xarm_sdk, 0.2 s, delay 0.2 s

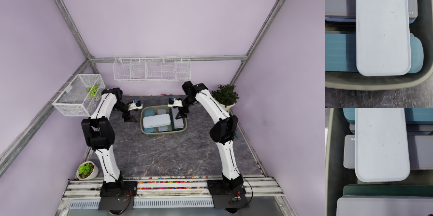R 420 -41 169, -5 55 -84, 100 6 -2, 89. L 409 238 155, 3 -58 -81, -100 -8 2, 88. Camera -53 57 795, 63 0 -77, -1 -100 -1
right.set_servo_cartesian([419.8, -40.6, 168.7, -178.9, -33.3, 93.0])
right.set_gripper_position(850)
left.set_servo_cartesian([408.7, 238.1, 155.3, 178.7, -35.5, -84.9])
left.set_gripper_position(841)

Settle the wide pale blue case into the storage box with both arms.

right.set_servo_cartesian([420.1, -40.6, 165.7, -178.6, -33.2, 92.9])
left.set_servo_cartesian([408.3, 236.8, 156.7, 179.1, -35.9, -85.1])
left.set_gripper_position(850)
